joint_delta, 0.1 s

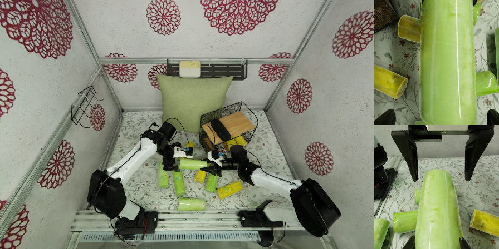R joints 31 76 29 21 -51 -18, 213 -23 167, 9 96 -27, 100 -10 -2, 39. L joints -28 87 74 -65 26 65, 233 99 169, -4 -46 -89, -100 9 0, 92. Camera -115 61 898, 63 -1 -78, -1 -100 0

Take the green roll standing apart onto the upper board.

R498498499503498499461 L581511506444518633501
